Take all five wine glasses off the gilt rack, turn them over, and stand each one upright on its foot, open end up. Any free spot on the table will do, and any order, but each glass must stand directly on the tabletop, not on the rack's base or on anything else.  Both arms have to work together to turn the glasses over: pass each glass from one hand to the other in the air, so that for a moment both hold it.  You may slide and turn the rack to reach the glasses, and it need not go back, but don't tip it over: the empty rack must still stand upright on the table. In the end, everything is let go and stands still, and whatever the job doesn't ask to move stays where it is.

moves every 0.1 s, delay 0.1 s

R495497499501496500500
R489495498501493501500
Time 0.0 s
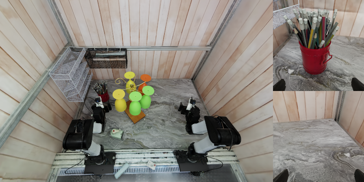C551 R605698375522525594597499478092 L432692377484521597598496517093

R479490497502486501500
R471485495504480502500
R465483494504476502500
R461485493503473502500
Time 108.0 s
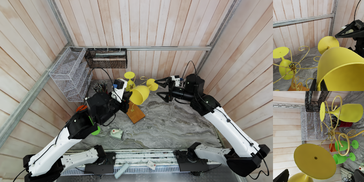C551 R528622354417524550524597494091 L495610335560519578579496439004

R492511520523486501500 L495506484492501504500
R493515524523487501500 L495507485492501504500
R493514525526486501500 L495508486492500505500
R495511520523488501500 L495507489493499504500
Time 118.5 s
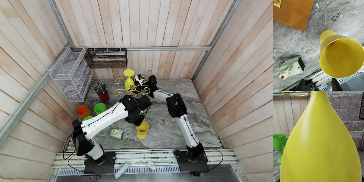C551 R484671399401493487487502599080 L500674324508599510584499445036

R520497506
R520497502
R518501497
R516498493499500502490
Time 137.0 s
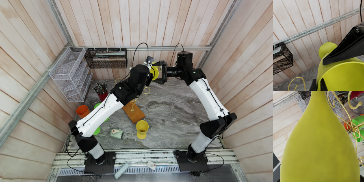C551 R520613374404522519511587451080 L514607375528522594591526467004

R500499499500499500512
R500501499499499500509
R500508498496499499500 L502504497499503506500
R500511499495500498500 L505507496499505509500
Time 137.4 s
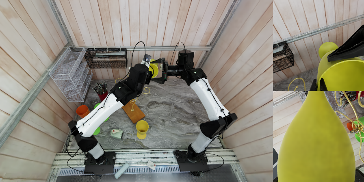C551 R520610374404519519509589456090 L513605376525518595594519472004

R500511499495500498500 L505508496499505509500
R510510497495500498500 L505508496498505508500
R520507496495500498500 L504507496498504506500
R532501493497500498500 L504505497499503504500
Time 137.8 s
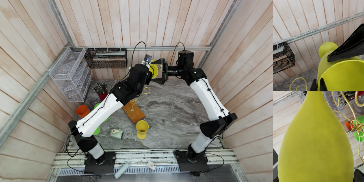C551 R521611374404520518510588453090 L513606375525520595593523470004

R540494489 L503503498499502502500
R533490486 L502501499
R533485483502498500500 L503499493497501498500
R534485481502497501500 L505495486496501496500
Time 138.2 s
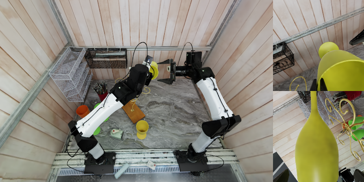C551 R532612375405523520510586449090 L513607375527521594591525468004

R530488482502497501500 L506495485495501495500
R530490484 L509498480492501493500
R526491483501497500500 L511502477489500493500
R517492486501497500500 L513507475487500493500
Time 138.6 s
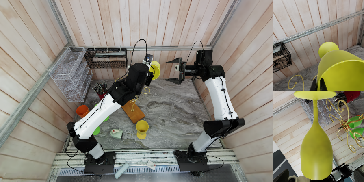C551 R543608371405521521509587451090 L514601369531522592592519465004

R508501493499497500500 L515515477485500495500
R501509499496497500500 L515529482482499499500
R499510503496498500500 L515537485480498501500
R499507503497499500500 L516546485478499504500
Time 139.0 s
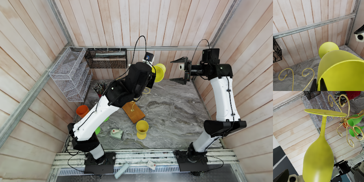C551 R547605368404521520509588454090 L517597360537527589591508460004

R499505503 L516552483477500505500
R500505503 L516560484475501508500
R500504503 L516565485475501509500
R500502501 L514558489478501508500
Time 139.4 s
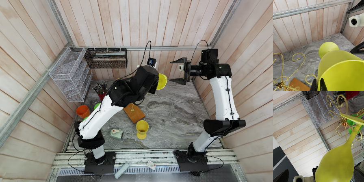C551 R547606368404521519510587452090 L520605354538542582591501458004

L513559490479501509500
L513560490479501510500
L513559492480501510500
L513565493480502512500
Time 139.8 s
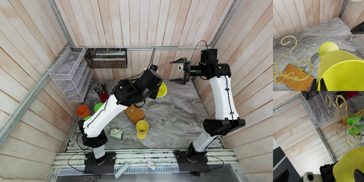C551 R547607369404521519510587452090 L523618350537560571589497455004

L512568494480502513500
L511565495481501513500
L510564496481501512500
L509565497481501513500
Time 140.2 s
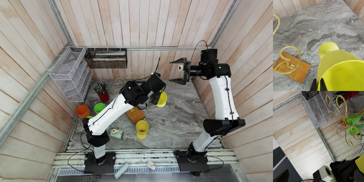C551 R547607369404521519510587452090 L526632347534574558587497452004

L506566498481500513500
L505566499481500514500
L504568498481500514500
L503567498482500514500
